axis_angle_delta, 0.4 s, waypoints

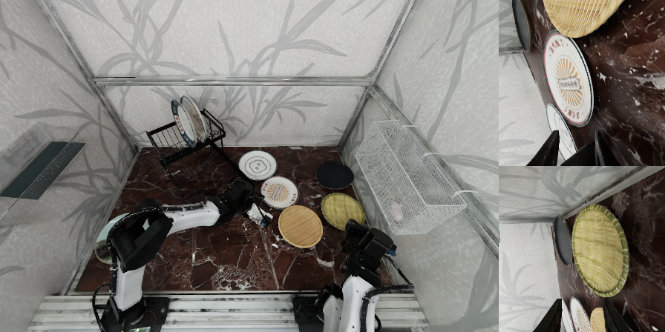R 239 -432 104, 81 -30 -50, -50 9 -86, 39. L 368 -106 67, 50 -61 -62, -40 47 -79, 34. Camera -49 -60 795, 64 0 -77, 0 -100 0

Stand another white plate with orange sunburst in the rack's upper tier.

right position: -1.0 0.4 -2.7; rotation: 0.73 0.68 0.02 6.3; gripper: 4.0
left position: -0.4 0.0 -1.0; rotation: 0.44 0.19 -0.88 2.5; gripper: 3.5
